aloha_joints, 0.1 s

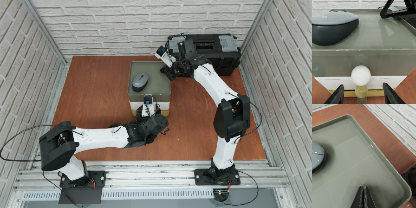R joints 20 108 98 -37 -26 -29, 456 -70 222, 43 62 -65, 84 -55 3, 0. L joints -67 95 56 -2 -59 -37, 281 -5 174, 94 -4 -34, -4 -100 1, 57. Camera -141 -39 908, 51 1 -86, -1 -100 -2
[-1.177, 1.653, 0.985, -0.042, -1.024, -0.644, 0.63, 0.345, 1.881, 1.718, -0.651, -0.453, -0.498, 0.00]

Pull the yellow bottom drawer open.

[-1.221, 1.742, 0.859, 0.047, -1.047, -0.751, 0.63, 0.351, 1.896, 1.712, -0.676, -0.485, -0.495, 0.00]
